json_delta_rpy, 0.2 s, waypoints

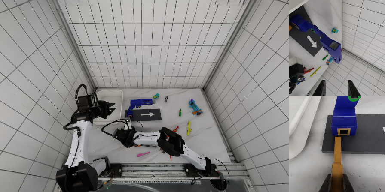R 296 184 38, 83 9 -54, 7 -100 -6, 15. L 318 259 278, 65 -57 -51, 58 -6 81, 27. Camera -120 61 893, 65 0 -76, 0 -100 0

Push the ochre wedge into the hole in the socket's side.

{"right": {"position": {"x": 3.1, "y": -7.4, "z": -4.9}, "rotation": {"roll": -2.4, "pitch": -1.6, "yaw": -1.3}, "grip": 0.00}, "left": {"grip": 0.29}}
